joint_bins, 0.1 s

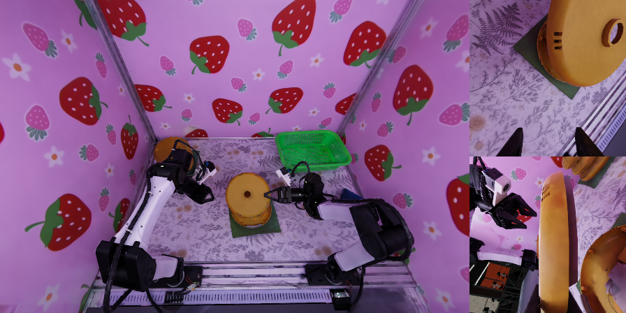R joints 18 90 30 48 -71 53, 262 -61 168, 4 100 -7, 44 -9 -90, 17. L joints -10 77 73 -72 27 24, 246 181 201, 13 -50 -86, -65 -70 30, 50. Camera -118 77 874, 64 -1 -77, -1 -100 0

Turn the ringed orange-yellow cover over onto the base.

128 128 127 128 129 141 0 131 132 130 127 130 146 137
